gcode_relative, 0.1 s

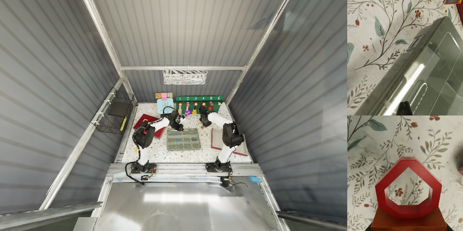R 384 -260 74, 30 -26 -92, -86 -49 -14, 55. L 315 -28 77, -3 -65 -76, -63 -58 52, 0. Camera -147 49 897, 61 1 -79, -1 -100 -2

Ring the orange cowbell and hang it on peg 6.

T1 G91 G1 X1.3 Y-1.5 Z4.5 A-2.6 B-2.4 C1.9 S14.1
T2 G91 G1 X0.3 Y-0.3 Z0.3
